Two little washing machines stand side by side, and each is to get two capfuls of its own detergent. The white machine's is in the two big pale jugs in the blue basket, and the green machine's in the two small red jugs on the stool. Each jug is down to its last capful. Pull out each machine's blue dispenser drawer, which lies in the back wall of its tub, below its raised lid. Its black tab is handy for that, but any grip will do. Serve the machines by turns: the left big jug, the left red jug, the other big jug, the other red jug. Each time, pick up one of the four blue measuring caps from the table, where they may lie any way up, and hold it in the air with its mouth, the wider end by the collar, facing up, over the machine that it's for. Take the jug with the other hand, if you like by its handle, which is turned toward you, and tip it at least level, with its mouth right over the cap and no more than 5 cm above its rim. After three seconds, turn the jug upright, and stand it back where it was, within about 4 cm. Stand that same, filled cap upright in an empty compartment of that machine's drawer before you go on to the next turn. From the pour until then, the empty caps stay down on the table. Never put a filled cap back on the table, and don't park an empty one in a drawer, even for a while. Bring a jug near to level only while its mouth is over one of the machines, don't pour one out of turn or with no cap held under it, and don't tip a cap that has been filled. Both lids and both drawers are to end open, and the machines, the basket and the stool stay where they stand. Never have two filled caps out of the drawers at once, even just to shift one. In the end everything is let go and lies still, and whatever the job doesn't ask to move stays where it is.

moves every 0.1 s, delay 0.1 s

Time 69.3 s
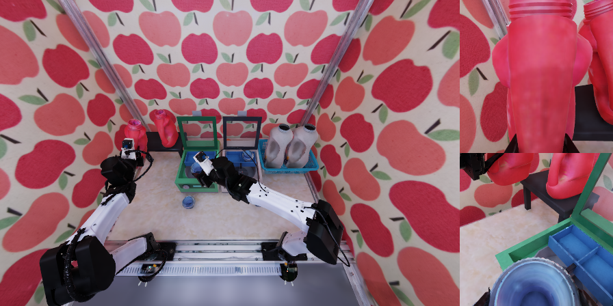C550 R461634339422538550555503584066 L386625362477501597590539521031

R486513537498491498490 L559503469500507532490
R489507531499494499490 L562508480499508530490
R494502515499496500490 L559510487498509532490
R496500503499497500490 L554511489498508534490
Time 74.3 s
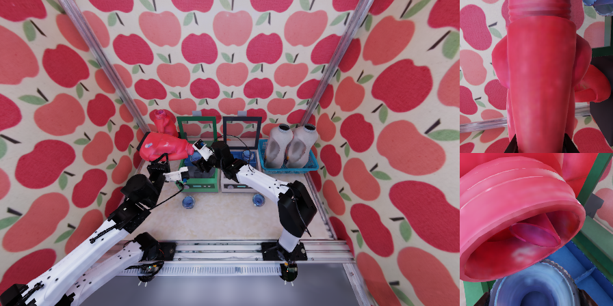C550 R456639355419540543548504588066 L431620343504501600480598499031

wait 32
L498502500501502488490
L497503500501505476490
L492507503501505465490
L487513507501505459490
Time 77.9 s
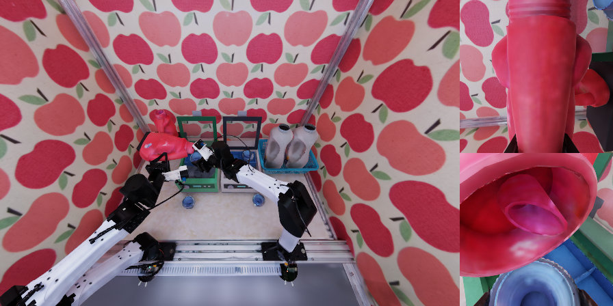C550 R456639355419540543548504588066 L431618343505499600492600501031

L486523510499504456490
L487528512498505454490
L491528511497505454490
L494526510497505454490
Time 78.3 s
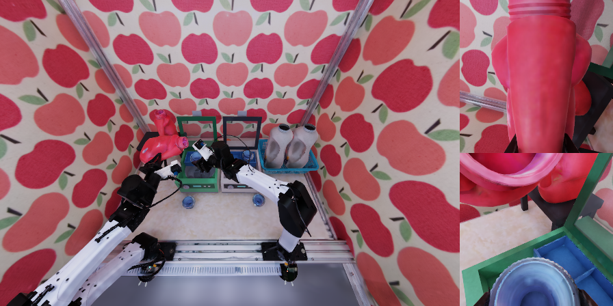C550 R456639355419540543548504588066 L425623346503497600532595502031

L492518509498506454490
L487511510498505454490
L467503512500502455490
L453497514501500456490
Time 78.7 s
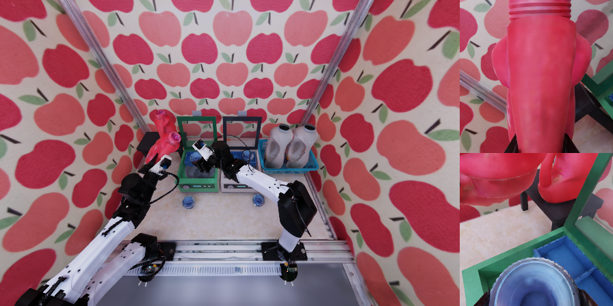C550 R456639355419540543548504588066 L420626350502497600569572500031

L437492516503494458490
L431484518506490460490
L432479527509485465490
L432479534510480470490
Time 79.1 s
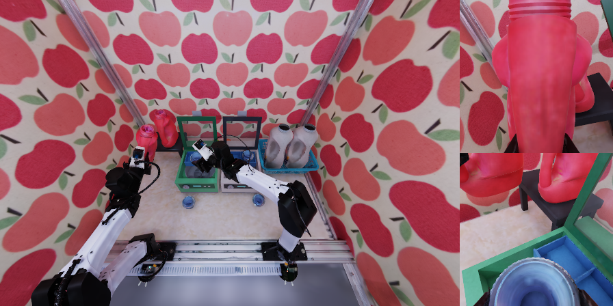C550 R456639355419540543548504588066 L396625356485498599591540514031

R499505513498511498490 L452486550507481477490
R499510526496521496490 L465492559505481483490
R495517538494530495490 L483494565503493485490
R489532542491534493490 L495495565502504486490
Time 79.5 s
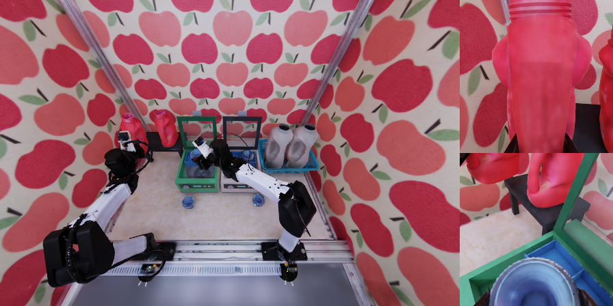C550 R456635359423539551557502582066 L381621375468500595593518531031

R485546543489535491490 L494490555503512487490
R485549543489535489490 L494488548503518489490
R485541538491530492490 L490500532502515492490
R485534533493526494490 L489513522501510495490
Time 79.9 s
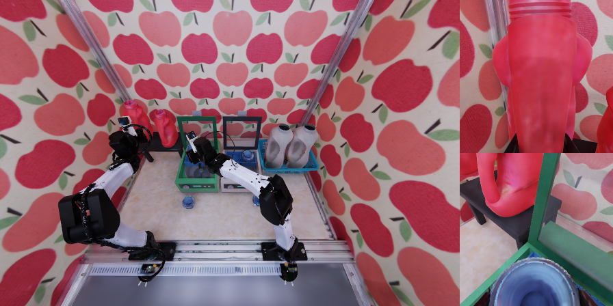C550 R448639372443544569578503562066 L378615394476497597597505524031

R488536525495519497490 L495525511499506497490
R488541520497514498490 L498525506499503499490
R492551511496508498490 L498521501
R493554506497504498490 L498523498
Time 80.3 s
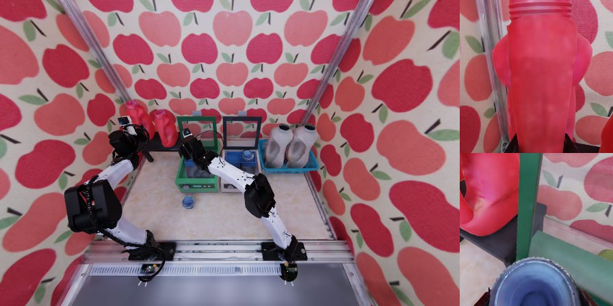C550 R443644380456546577588504548066 L376620398481497598598502519031

R495550503497502498490 L497530498
R497548501498502498490 L497534499
R498546501497502498490 L498537499496501499490
R499548500497502497490 L498536499496500499490
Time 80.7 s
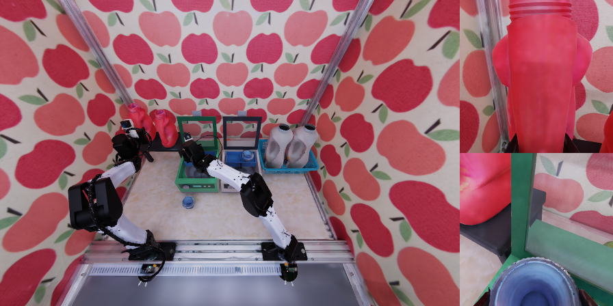C550 R442651380457546577588503547066 L376625398481497598598502519031

R498541500497502497490 L498528498497500499490
R498536500497501497490 L498521498
R498532500497501497490 L498515497
R498530500497501498490 L498512497
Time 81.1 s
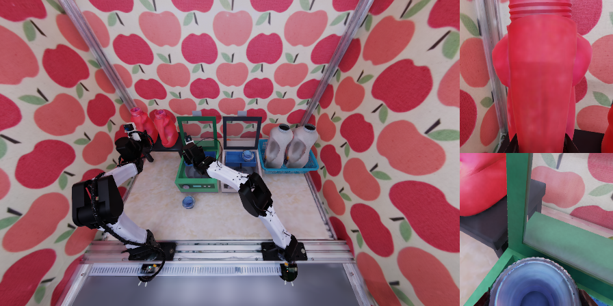C550 R443654380457547577588503547066 L376630399481498598598502519031

R498530499497501497490 L498514497
R498530500497501497490 L498513498497500499490
R499529499497501497522 L498510499498500499538
R500521499498501498522 L498505499498501500538
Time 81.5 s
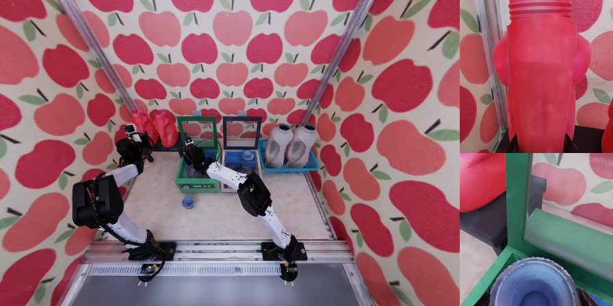C550 R442660380458549576588502547067 L376632398481499598598502519036

R501508500499501500519 L499503499499501500531
R500497501 L500507499
R500494501 L501508500497500499500
R500495501 L501508500497500499500
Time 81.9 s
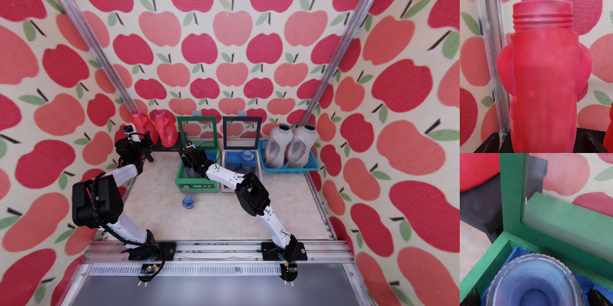C550 R442663380459550576589502546086 L375631398482497598598502518067

R500496500 L501507500497500499500
R500496500 L501506500
R500496500 L501506500
R500496500 L501504500
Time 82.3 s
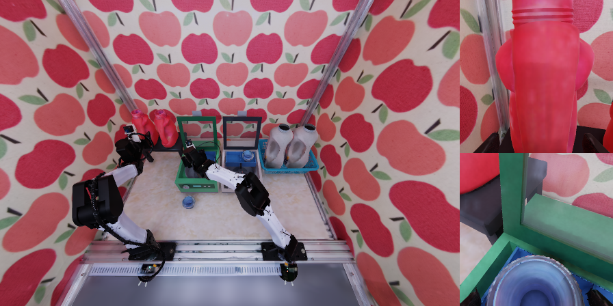C550 R442663380459550576589503546086 L375632398482499598598502518067

R500497500 L501502500
R500497500
R500497500
R500497500
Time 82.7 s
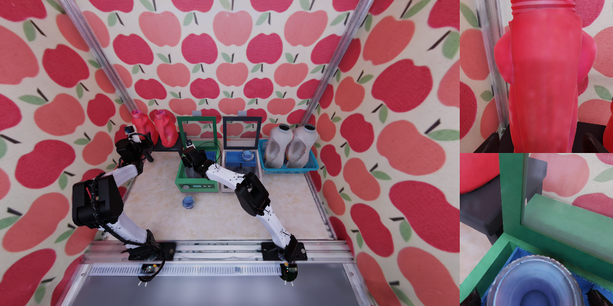C550 R442663380459550576589503546086 L375633398482501598598501518067

R500497500
R500497500 L500498500
R500497500 L500498500
R500497500
R500497500
R500497500
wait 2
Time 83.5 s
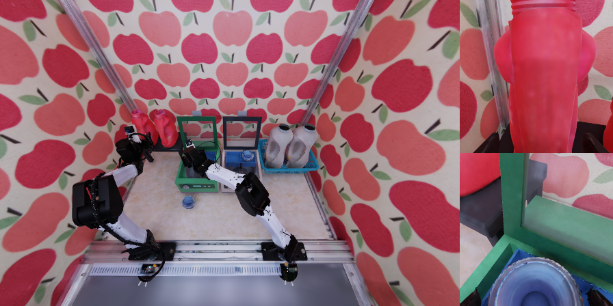C550 R442662380459550576589503546086 L375633398482501598598501518067

hold
hold
hold
hold
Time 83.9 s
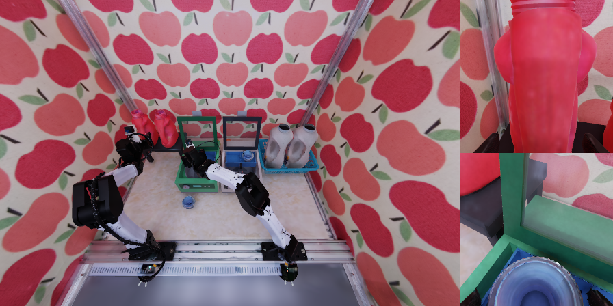C550 R442662380459550576589503546086 L375633398482501598598501518067

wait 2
R505488494499500498500 L503497485
R509476489498500497500 L506495470
R516455485501501499500 L514493452499501501500
R522434484505502503500 L520486444
R537439487508504506500 L538494448499504503500
